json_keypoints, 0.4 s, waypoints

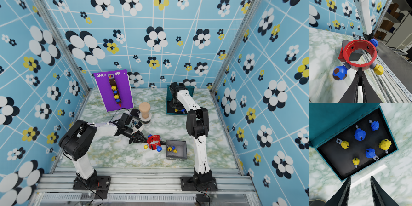R 485 -225 78, 20 -17 -97, -55 -84 3, 43. L 206 2 115, -39 -90 -18, -89 32 33, 8. Camera -110 -53 880, 63 1 -78, 1 -100 0
{"right": {"points": [461.4, -204.9, 193.6, 502.7, -198.6, 76.8, 468.2, -251.1, 78.7]}, "left": {"points": [253.0, 110.4, 136.8, 193.9, 6.4, 119.7, 218.8, -2.4, 110.5]}}

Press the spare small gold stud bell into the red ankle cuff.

{"right": {"points": [478.3, -204.2, 190.3, 526.6, -199.3, 76.0, 492.1, -253.1, 77.0]}, "left": {"points": [253.1, 110.4, 136.9, 197.6, 5.1, 118.5, 215.4, -1.2, 111.9]}}
